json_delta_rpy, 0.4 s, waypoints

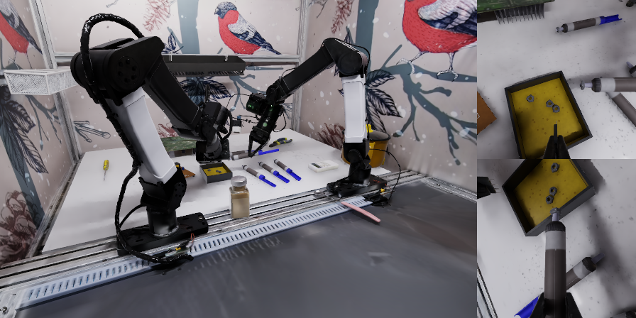R 254 -46 77, -11 54 -83, 76 -49 -42, 18. L 236 94 83, 69 -35 -64, -39 -92 9, 3. Camera -511 336 390, 85 -37 -37, -40 -92 0

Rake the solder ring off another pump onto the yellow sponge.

{"right": {"position": {"x": -19.6, "y": 27.3, "z": 8.2}, "rotation": {"roll": -0.7, "pitch": 4.7, "yaw": -11.5}, "grip": 0.00}, "left": {"position": {"x": 0.1, "y": 0.2, "z": 0.0}, "rotation": {"roll": 0.1, "pitch": 0.0, "yaw": 0.0}, "grip": 0.00}}
